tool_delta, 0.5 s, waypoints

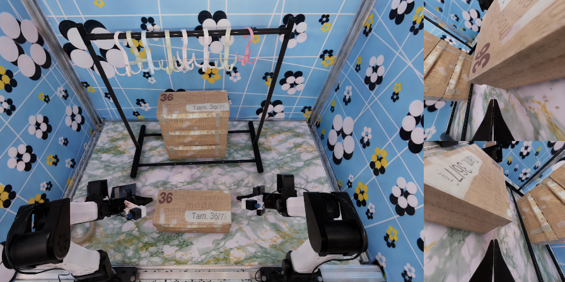R 104 808 380, -89 36 26, 1 -58 82, 0. L -251 812 376, 84 39 38, -2 72 -70, 0. Camera 879, -1 77 64, 100 1 0

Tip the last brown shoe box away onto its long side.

R507462497504504509500 L513530497500504498500
